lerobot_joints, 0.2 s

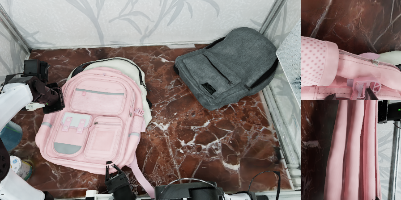R joints 91 128 47 66 64 -76, 142 114 65, 89 43 -13, 11 7 99, 42. L joints 4 104 71 -38 1 -100, 395 325 76, 32 0 -95, 93 22 31, 32. Camera -7 -26 789, 48 0 -87, -4 -100 -2
{"right_j1.pos": 91.2, "right_j2.pos": 128.3, "right_j3.pos": 46.8, "right_j4.pos": 65.7, "right_j5.pos": 63.8, "right_j6.pos": -76.2, "right_grip.pos": 45, "left_j1.pos": 3.7, "left_j2.pos": 103.9, "left_j3.pos": 70.9, "left_j4.pos": -38.2, "left_j5.pos": 1.0, "left_j6.pos": -99.7, "left_grip.pos": 34}

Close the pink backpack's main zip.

{"right_j1.pos": 91.2, "right_j2.pos": 128.3, "right_j3.pos": 46.8, "right_j4.pos": 65.7, "right_j5.pos": 63.8, "right_j6.pos": -76.2, "right_grip.pos": 1, "left_j1.pos": 3.5, "left_j2.pos": 102.6, "left_j3.pos": 70.7, "left_j4.pos": -36.5, "left_j5.pos": 0.5, "left_j6.pos": -100.3, "left_grip.pos": 30}
